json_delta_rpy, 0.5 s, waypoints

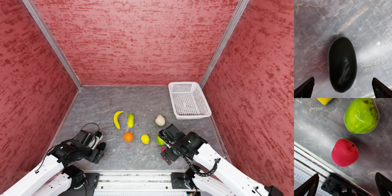R 126 -201 118, 13 11 -99, 64 -77 0, 90. L 139 241 55, 26 -12 -96, -40 -92 0, 90. Camera -51 -62 800, 63 0 -77, 0 -100 1

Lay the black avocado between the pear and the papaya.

{"right": {"position": {"x": -0.1, "y": 0.1, "z": 0.0}, "rotation": {"roll": 0.0, "pitch": 0.0, "yaw": 0.1}, "grip": 1.00}, "left": {"position": {"x": 21.7, "y": -7.8, "z": -26.3}, "rotation": {"roll": -0.7, "pitch": -2.0, "yaw": 0.8}, "grip": 0.94}}
